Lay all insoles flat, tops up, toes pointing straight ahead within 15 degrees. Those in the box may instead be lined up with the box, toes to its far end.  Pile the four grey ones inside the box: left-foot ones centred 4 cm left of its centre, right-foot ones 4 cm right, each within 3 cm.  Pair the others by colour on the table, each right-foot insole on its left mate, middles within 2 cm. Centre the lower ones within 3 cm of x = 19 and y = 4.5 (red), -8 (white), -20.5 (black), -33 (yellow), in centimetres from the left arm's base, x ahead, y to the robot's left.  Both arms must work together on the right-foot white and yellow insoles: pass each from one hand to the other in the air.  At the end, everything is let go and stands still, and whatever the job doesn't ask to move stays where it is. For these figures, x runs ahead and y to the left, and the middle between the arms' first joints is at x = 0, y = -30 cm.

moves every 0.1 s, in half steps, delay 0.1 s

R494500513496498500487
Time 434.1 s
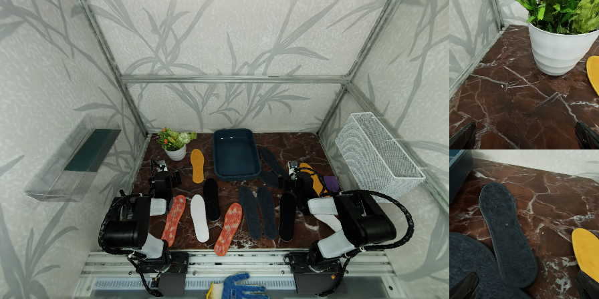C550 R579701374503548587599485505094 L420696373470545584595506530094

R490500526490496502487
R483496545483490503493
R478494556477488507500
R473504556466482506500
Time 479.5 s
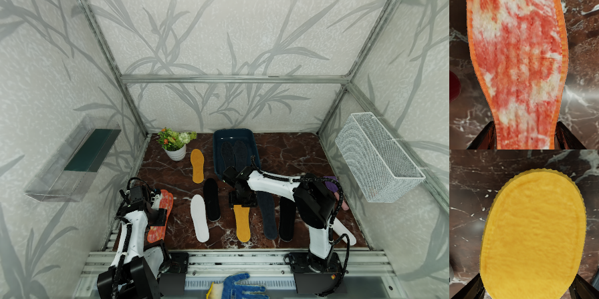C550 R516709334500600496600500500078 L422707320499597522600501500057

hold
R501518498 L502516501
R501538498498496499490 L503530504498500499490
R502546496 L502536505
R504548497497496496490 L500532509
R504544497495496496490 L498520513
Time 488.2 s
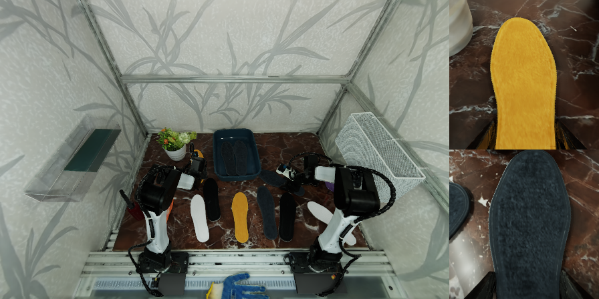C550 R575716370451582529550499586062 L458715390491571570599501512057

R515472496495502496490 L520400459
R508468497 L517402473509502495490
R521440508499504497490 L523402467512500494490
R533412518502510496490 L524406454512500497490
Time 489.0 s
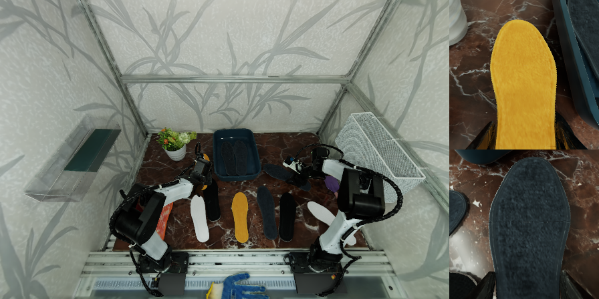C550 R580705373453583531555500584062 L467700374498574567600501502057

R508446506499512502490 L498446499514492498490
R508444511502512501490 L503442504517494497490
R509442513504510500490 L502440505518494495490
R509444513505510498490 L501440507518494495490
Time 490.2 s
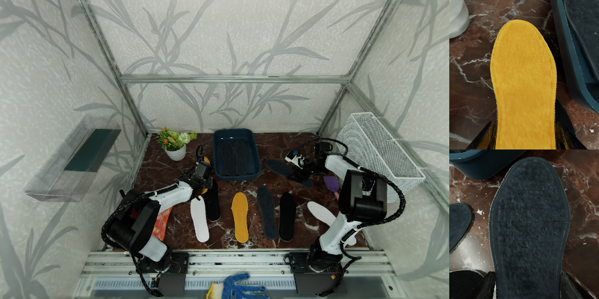C550 R581699374454583531560503580062 L468698369497575566600502502057

R505466509507504499490 L499452520518494495490
R504478506 L500464518513496495490
R502492501 L502476514511498496490
L505484513506500496490
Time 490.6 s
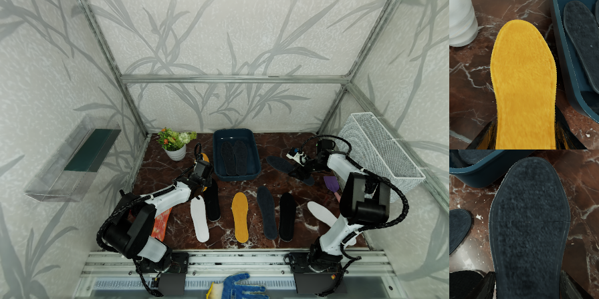C550 R582694376454582535561500579062 L467694370496571570600501505057

R501504498 L506486512
L505490509
L503496504
hold
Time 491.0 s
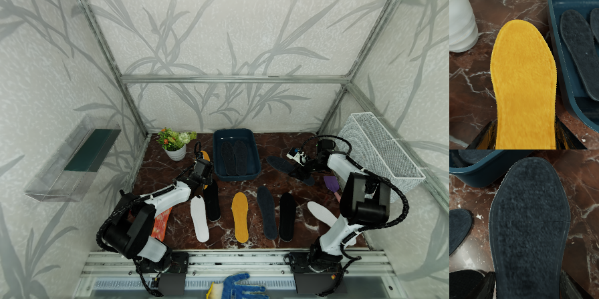C550 R582694375455582535561501579062 L468692371497569572600499505057

L501504498
L502504496
L502504496
L502504496
L501504498
L501504498
hold
L501504498
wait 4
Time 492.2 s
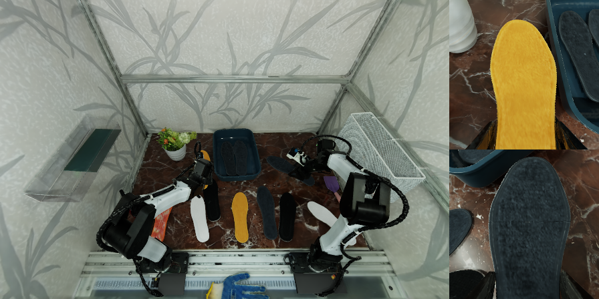C550 R582694375455582535561501579062 L468692371498570572600499504057

hold
R485480513501508503490 L510492478
R471456528503518504490 L520484459500504500490
R460434541504526506490 L525476443501504503490
R466434539507520503490 L511484454
R455436543509524504490 L503494453497496505490
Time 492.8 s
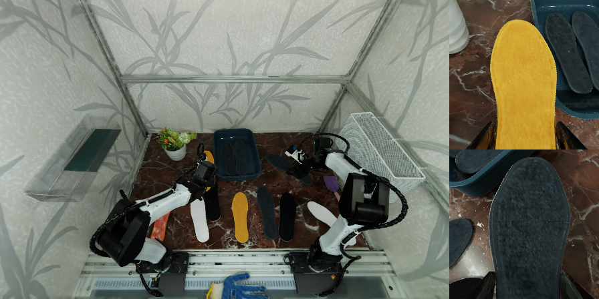C550 R578690379456582537567502574062 L474686366504567574600497498057

R444448542508528506490 L501502447495496506490
R427452547508532506490 L508498437495496506490
R443454541509526504490 L504498449497496505490
R445452545511530505490 L501500452497494507490
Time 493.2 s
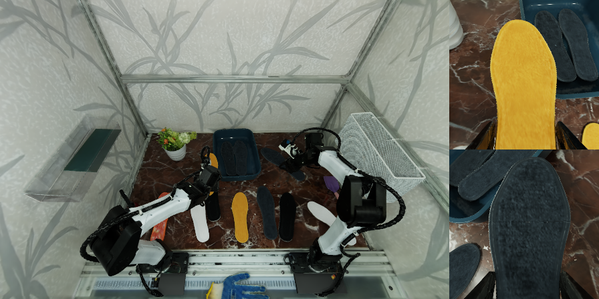C550 R568687382459581541574504567062 L479684358506568573600496495057

R443452550513534506490 L500502449497492507490
R429452557513538506490 L506498441497492507490
R437454548513528504490 L502496454499492506490
R440460551511530505490 L500492458499490506490
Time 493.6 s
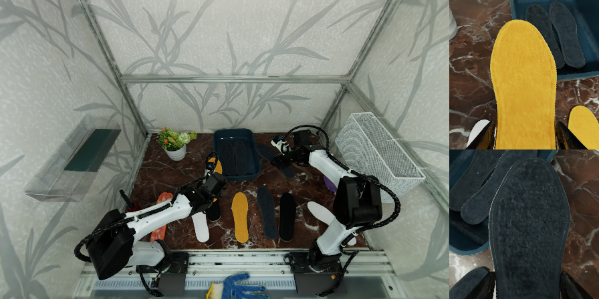C550 R557684386463580547581504558062 L483684350507569572600497493057

R441474554509534504490 L505488458500488504490
R429482557507536503490 L515482450500490504490
R439488544505528503490 L509484462503490504490
R439488544505528503490 L506488465502488505490
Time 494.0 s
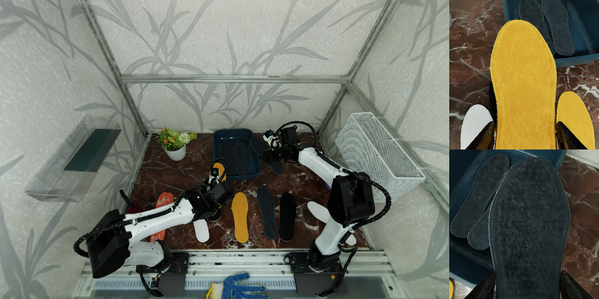C550 R547682391468580552588504548062 L488682342508570571600497492057

R439488548505530503490 L506496461501486507490
R426490553504532502490 L515494454501486507490
R437494539503524504490 L508500464501488507490
R438502532499522502490 L504508469502486510490
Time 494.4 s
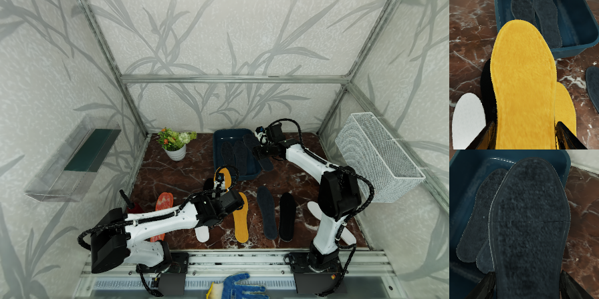C550 R536682397473579555592505539062 L494681335509571570600496492057

R441508531497524501490 L507512468502484510490
R427510541497526501490 L518514462502486510490
R441510527498520499490 L512508470503488508490
R442520519496520498490 L508516479505486509490
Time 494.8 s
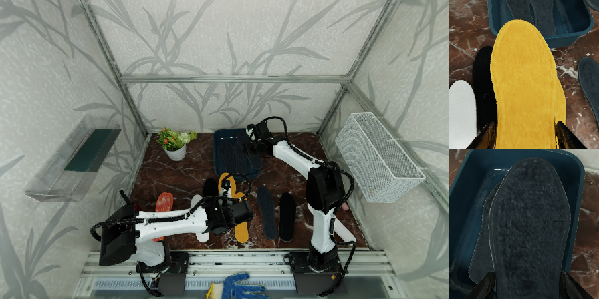C550 R525684402476580555595506531062 L499683328507572569600496494057

R444528520496520498490 L510526483505486509490
R433534530496522498490 L521536479505488509490
R446530521496516498490 L512528484505490509490
R449540513496516498490 L512530493505490507490
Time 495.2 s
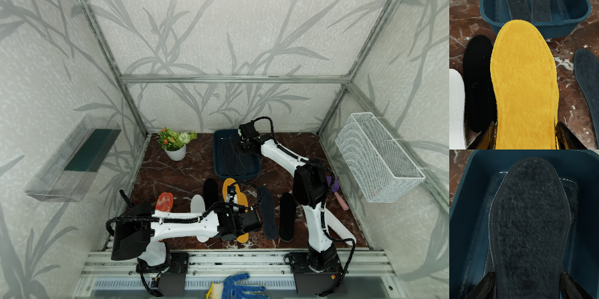C550 R516688405480581555597507525062 L504688324504573568600497497057

R456546512496516498490 L513532500508490506490
R453546520498516499490 L518540500507492508490
R462536511501512498490 L511530501507494508490
R469534505501510498490 L511520505509494504490
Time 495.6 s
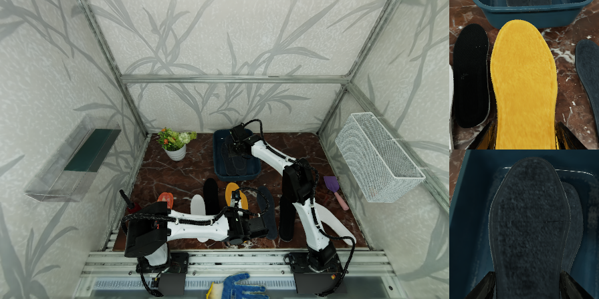C550 R509696407483583552598508520062 L507695323501574568600498500057

R475526506503508499490 L510516507510494503490
R474526512504508500490 L510520507509496504490
R472528511504506497490 L506522505508496506490
R473522509505506498490 L501516507508496506490
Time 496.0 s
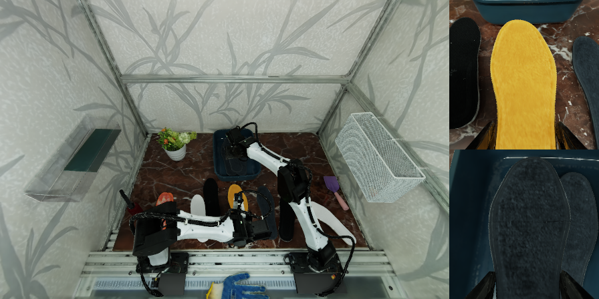C550 R508700407484584552598507517062 L510697323502573568600497501057

R475516510505504498490 L501512507508496506490
R479512508505504498490 L499512506508498506490
R480512510507504499490 L499512506507498508490
R480516508505504498490 L497514505507498508490
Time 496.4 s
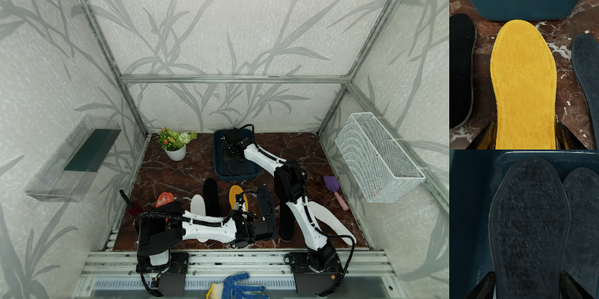C550 R506703407485584552598507517062 L511699323503573568600496501057

R479518508505502498490 L497514507508498511490
R480512508506502501490 L495510506508498511490
R483506507506502501490 L493506505509498509490
R485500508508504502490 L490502506507498508490
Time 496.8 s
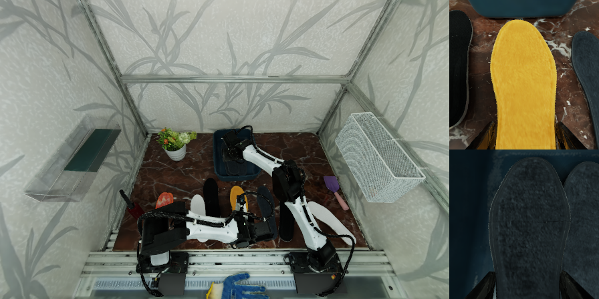C550 R505705407485585551598507517062 L512701323502573568600496501057

R486500507506502501490 L490502506507496508490
R486500507507502499490 L488502507506496510490
R487500505507502499490 L488502507506496510490
R488502506506502501490 L487502505506498510490
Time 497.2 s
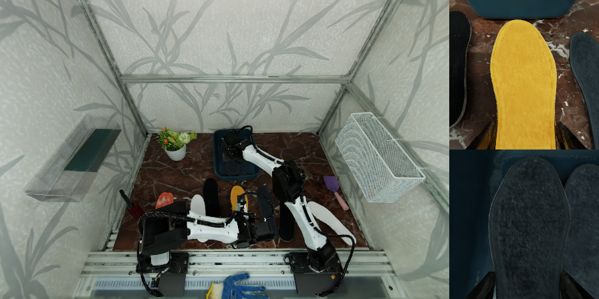C550 R504705408485584552598507517062 L513701323502572569600496501057

R491502505 L488502503505498509490
R498504504 L490502502504500506490
R503506504 L494502499
R504504502
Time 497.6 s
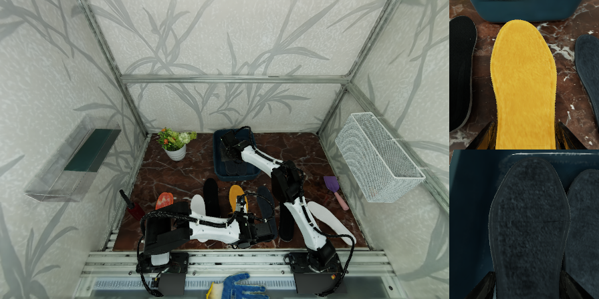C550 R503705408485583554598507516062 L511701324499571571600499502057

hold
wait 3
R503514504501500498490
R502532505502500496490
R504540506
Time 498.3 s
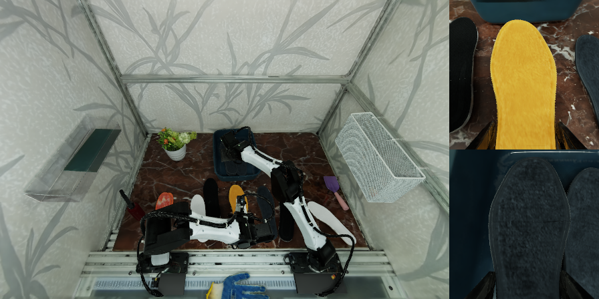C550 R502705409485582555598507516062 L511701323499570571600500502057

R505548503503498495490
R507538499
R504526500
R501510503
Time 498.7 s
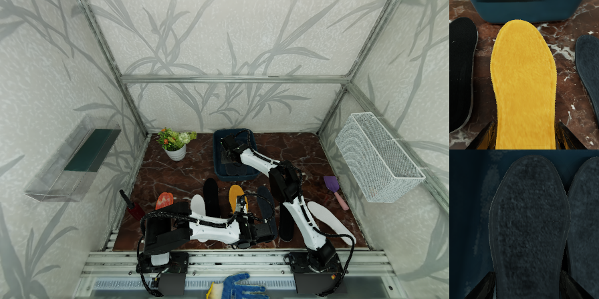C550 R503711409486582555599506516062 L511701323499570571600500502057

R501508503
R503512499499498497516
R504512497497498496516
R504496497497498496513
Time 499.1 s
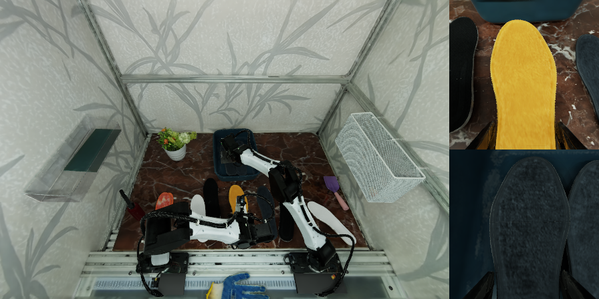C550 R503711409486582556599506515076 L511701323499570571600500502057

R504480497
R512458479491498496500
R520440459486498493500
R529426425473498492500
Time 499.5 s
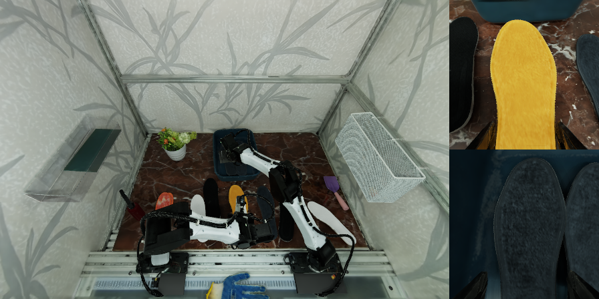C550 R504710408488584554599504515077 L511701323499570571600500502057

R531400402466498493500
R522388393464500496500
R514396387461500499500
R512426395463500498500
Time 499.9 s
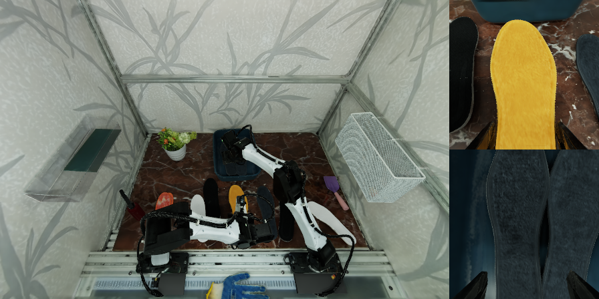C550 R507699398492591541599502515077 L511701323499570571600500502057

R517454386458502495517
R520464379454504494517
R514462396461504497509
R510454396461504497500
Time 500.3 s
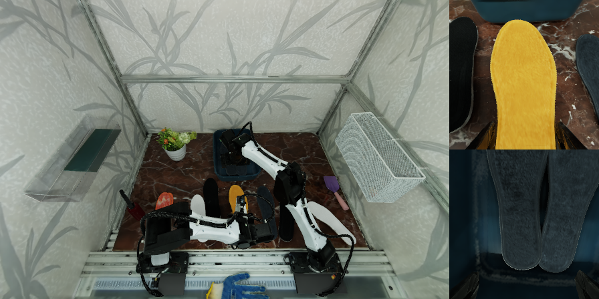C550 R509697385496597524599500513093 L511701323499570571600500502057

R511456388459506498500
R512460401463506498500
R514472392460508496500
R515470385458510495500
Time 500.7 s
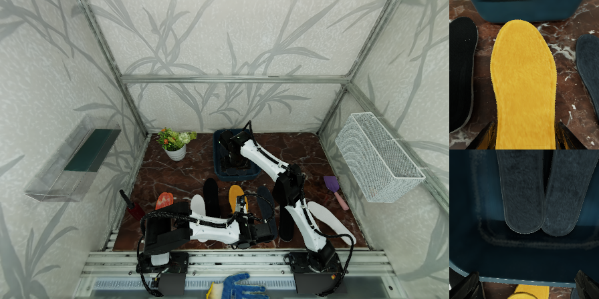C550 R510694374499600509599500511093 L511701323499570571600500502057

R512470395461510497500
R511468388463510498500
R513466389465510499500
R514464392467510500500
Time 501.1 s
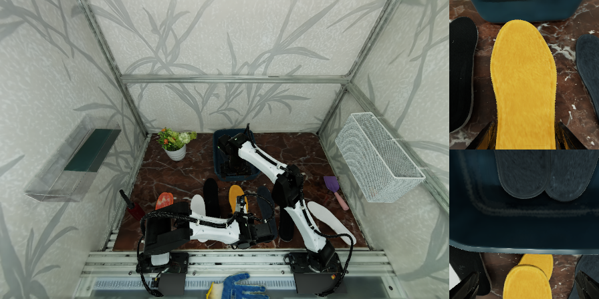C550 R510695362502600494600499507093 L511701323499570571600500502057

R510462405473510500500
R510466418477508502500
R510470427481508502500
R511470436484506501500
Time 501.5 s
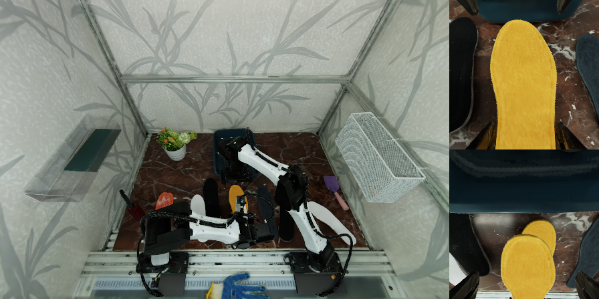C550 R511695352502599484600498504093 L511701323499570571600500502057

R508470446488504503500
R505468453489504504500
R506470454492504503500
R507470457492502503500
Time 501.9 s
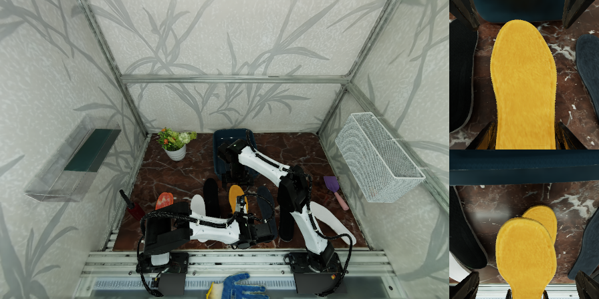C550 R511695348502598481600498502093 L511701323499570571600500502057

R508470455492502503500
R506470459494502504500
R506470465494502504500
R506470469495502502500
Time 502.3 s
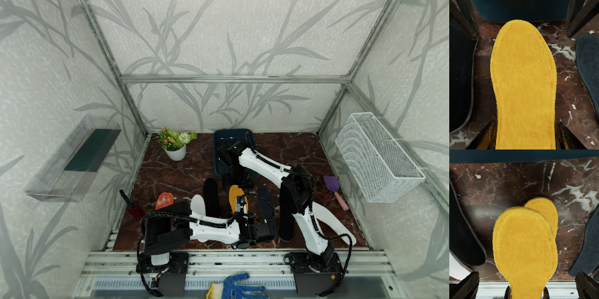C550 R512695345502598480600498502093 L511701323499571571600500502057

R506470474495502502500
R506470474495502502500
R508470475495502502500
R508470475495500502500
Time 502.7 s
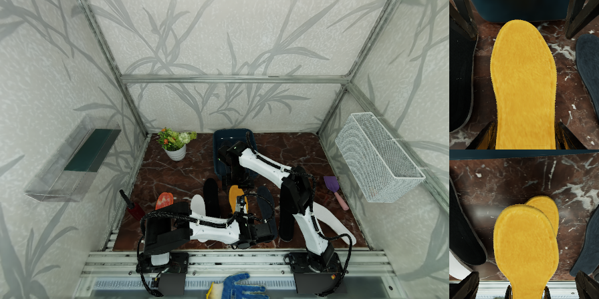C550 R511694345501598481600499501093 L511701323499571571600500502057

R508474475495500502500
R508482479494500499500
R507494486495500497500
R505502494
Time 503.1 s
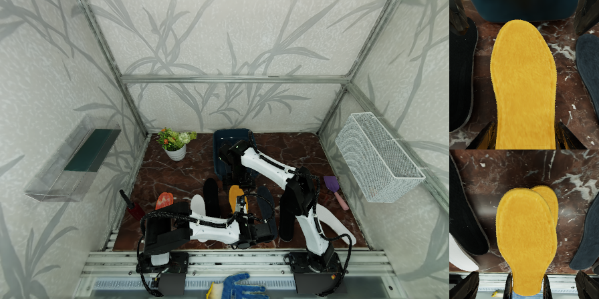C550 R512690342500598479600500501093 L511701323499571571600500502057

R503504499
R499504502
R499504502
R499504502
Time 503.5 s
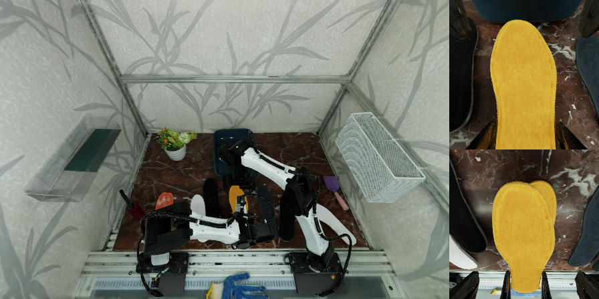C550 R512691342501598479600500501093 L511701323499571571600500502057

R499504502
R499504502
R499504502
R499504502
R499504502
R499504502
R499504502
R499504502
R499504502
R499504502
R499504502
R498522490497500501500
R497538479493502501500
R497536479493502501500
R491526482497502505500
R488518488501502507500
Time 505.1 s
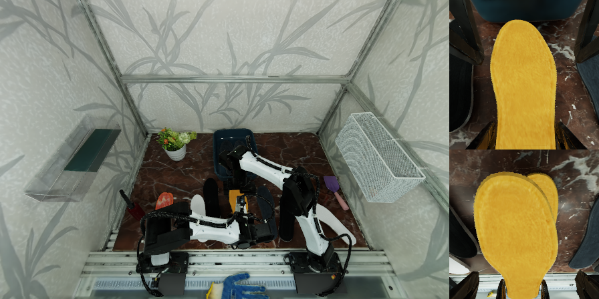C550 R513697339503597475600497501093 L511701323499571571600500502057

R492518485501502507500
R492506489503502508500
R490498493505502509500
R490492497505502509500
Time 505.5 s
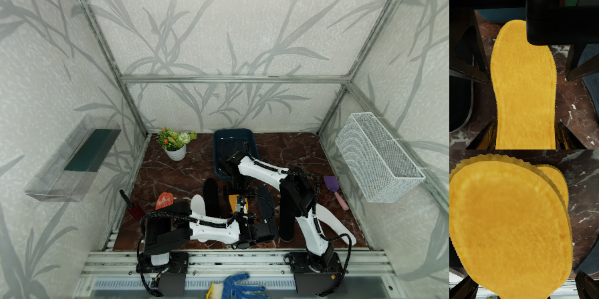C550 R513704336504596473600497501093 L511701323499571571600500502057

R491490496505502509500
R492490494505502509500
R494490495503502508500
R494488495505502509500
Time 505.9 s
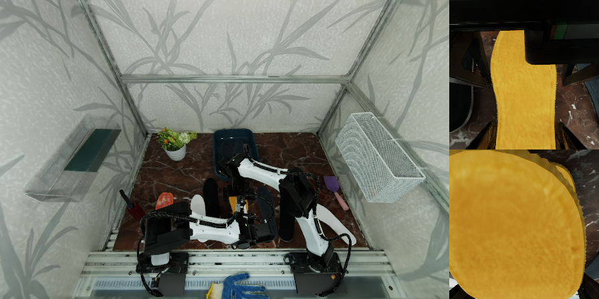C550 R513706335503596473600497501093 L511701323499571571600500502057

R492484498505502507500
R495482497504502506500
R493478501504502506500
R496478500504502506500
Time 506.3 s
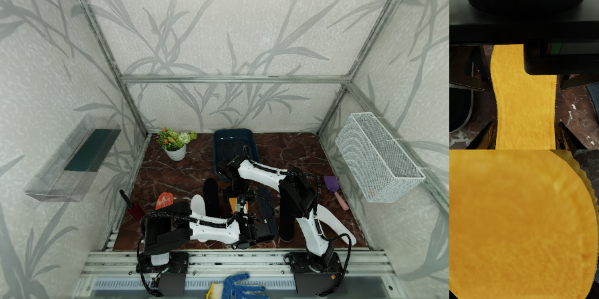C550 R513707335502596473600498501093 L511701323499571571600500502057

R496478500504502506469
R496478500504502506469
R496480500502502505483
R498480499503500504486
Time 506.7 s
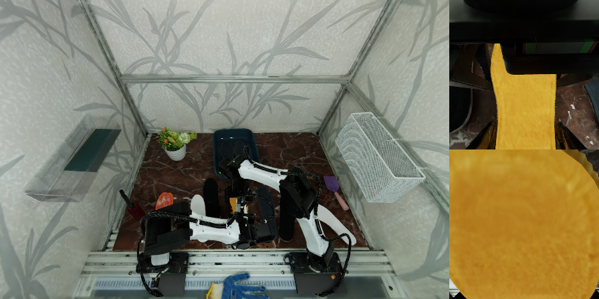C550 R512706335501597474600499501076 L511701324499570572600500501057

R498482499501500503486
R499484497499500502486
R500488496 L499506497
R500490496 L500506496
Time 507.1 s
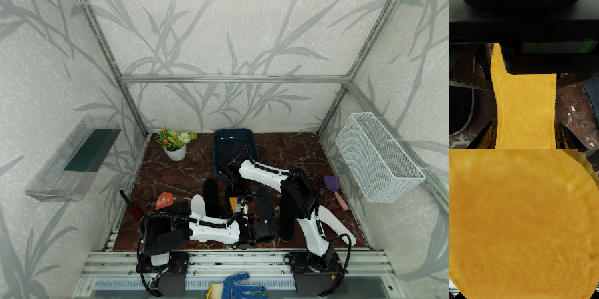C550 R512705335501597475600499500076 L511700324499569573600500501057

R500490496 L500506496
R500490496 L500506496
R500490496 L500506496
R497492496 L500506496
R497492496 L499508497
R496494498 L499508497
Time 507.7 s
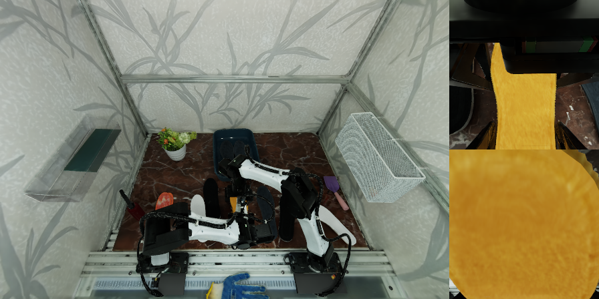C550 R512705335501597475600499500076 L511699324500569573600500501057

R496496498 L499510497
R496496498 L499510497
R497498496 L499512497
L500512496
